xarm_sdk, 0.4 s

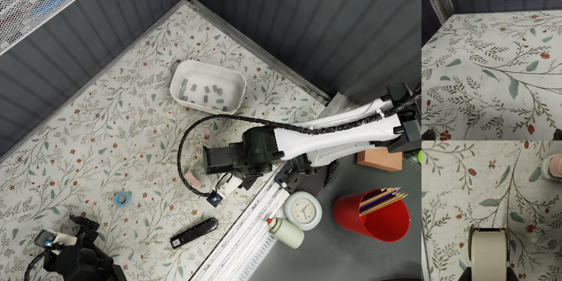R 142 -113 94, 0 17 -98, 100 2 0, 21. L 406 327 62, 88 27 -39, 23 -96 -16, 96. Camera 139 -8 760, 18 -21 -96, -76 -65 0
right.set_servo_cartesian([142.2, -112.7, 93.6, -180.0, -10.0, 91.0])
right.set_gripper_position(190)
left.set_servo_cartesian([406.1, 326.6, 62.1, -158.3, -65.0, -6.3])
left.set_gripper_position(850)

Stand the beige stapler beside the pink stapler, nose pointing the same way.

right.set_servo_cartesian([154.4, -91.2, 94.1, -178.9, -8.1, 75.4])
right.set_gripper_position(141)
left.set_servo_cartesian([406.1, 326.6, 62.3, -158.3, -65.0, -6.4])
